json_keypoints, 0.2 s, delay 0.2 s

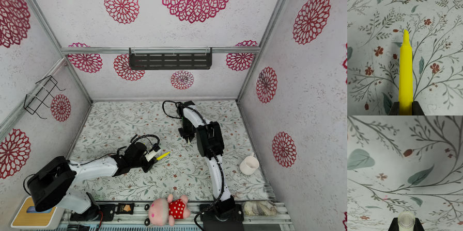R 371 -169 44, -25 -8 -97, 26 -97 2, 15. L 244 23 50, 39 -56 -73, -82 -57 0, 14. Camera -124 -91 875, 64 1 -77, 0 -100 -1
{"right": {"points": [400.1, -159.4, 160.3, 366.3, -152.6, 44.1, 375.2, -185.9, 44.7]}, "left": {"points": [197.7, 90.6, 138.3, 230.2, 13.8, 50.3, 258.0, 33.1, 50.3]}}

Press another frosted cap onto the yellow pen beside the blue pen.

{"right": {"points": [365.0, -140.1, 176.5, 346.8, -118.7, 59.4, 336.8, -136.1, 59.5]}, "left": {"points": [200.8, 79.2, 144.0, 239.6, 1.7, 60.4, 256.3, 12.7, 60.4]}}
